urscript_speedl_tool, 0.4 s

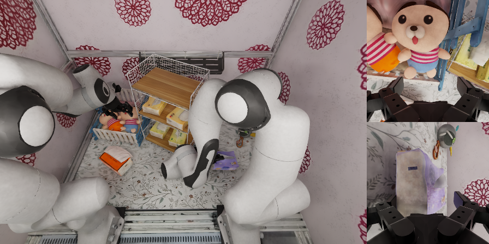R 191 814 411, 82 44 36, 46 -89 2, 85. L -324 670 607, 22 97 11, 97 -22 1, 85. Camera 878, 1 76 65, 100 -1 0

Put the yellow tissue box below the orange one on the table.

speedl(in_tool([0.014, 0.004, -0.080, 0.00, -0.01, -0.01]), a=5) # right
rq_move(0) # right
speedl(in_tool([0.000, 0.000, 0.000, 0.00, 0.00, 0.00]), a=5) # left
rq_move(0) # left
